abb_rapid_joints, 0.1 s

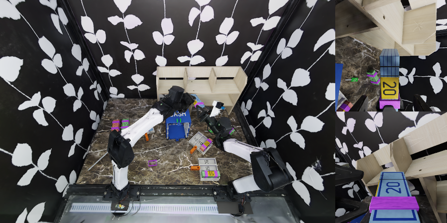R joints 19 84 38 55 -11 28, 411 -140 275, 87 46 14, 48 -75 -45, 51. L joints -42 109 106 -23 6 -72, 420 -81 310, 61 -67 -42, 9 -46 88, 56. Camera -134 55 883, 64 0 -77, 1 -100 1
T_ROB_R: MoveAbsJ [18.9,84.0,37.6,54.9,-10.5,28.5], vmax, fine, tool0;
T_ROB_R: g_MoveTo 50.9;
T_ROB_L: MoveAbsJ [-41.8,108.6,106.4,-22.7,6.4,-72.4], vmax, fine, tool0;
T_ROB_L: g_MoveTo 55.8;

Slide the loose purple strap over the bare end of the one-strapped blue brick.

T_ROB_R: g_MoveTo 35.6;
T_ROB_L: MoveAbsJ [-42.3,112.4,110.0,-22.8,5.9,-72.8], vmax, fine, tool0;
T_ROB_L: g_MoveTo 56.4;
